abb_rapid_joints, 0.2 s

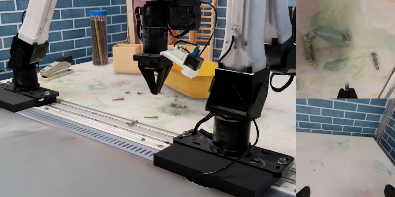R joints -2 88 13 65 4 -8, 367 -331 123, 98 -11 -18, -8 -99 15, 94. L joints -69 114 84 -60 0 10, 129 -41 59, 0 -1 -100, -98 -18 0, 3. Camera -539 -562 296, 74 60 -30, 63 -78 0
T_ROB_R: MoveAbsJ [-1.9,88.2,12.6,65.1,4.1,-7.7], vmax, fine, tool0;
T_ROB_R: g_MoveTo 93.6;
T_ROB_L: MoveAbsJ [-69.5,113.6,83.6,-59.6,-0.2,9.6], vmax, fine, tool0;
T_ROB_L: g_MoveTo 3.4;

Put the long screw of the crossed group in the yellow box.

T_ROB_L: MoveAbsJ [-66.2,111.2,89.7,-67.3,-0.5,10.8], vmax, fine, tool0;
T_ROB_L: g_MoveTo 0.0;
